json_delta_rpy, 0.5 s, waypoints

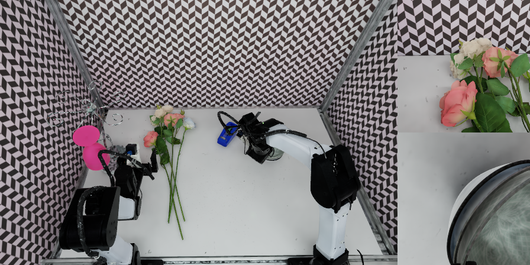R 402 -180 83, 29 -31 -91, 64 -64 42, 2. L 384 304 134, 99 -5 -14, -5 -100 1, 93. Camera -111 82 873, 62 0 -78, -1 -100 -1

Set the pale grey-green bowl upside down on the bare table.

{"right": {"position": {"x": -0.8, "y": 2.8, "z": 47.8}, "rotation": {"roll": 1.3, "pitch": 0.6, "yaw": 0.3}, "grip": 0.00}, "left": {"position": {"x": -8.0, "y": -39.9, "z": 11.2}, "rotation": {"roll": -7.2, "pitch": 3.5, "yaw": -12.5}, "grip": 0.71}}
